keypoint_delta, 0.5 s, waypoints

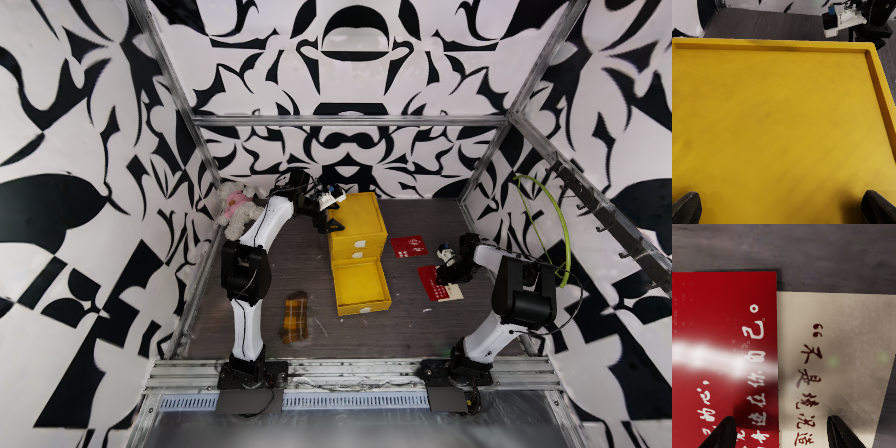R 429 877 436, -10 99 11, 98 8 17, 49. L 19 659 565, 83 55 14, 16 0 -99, 89. Camera 894, 1 78 63, 100 -2 0

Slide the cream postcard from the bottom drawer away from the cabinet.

R493501502488496505497502506 L498511501496508494493512502
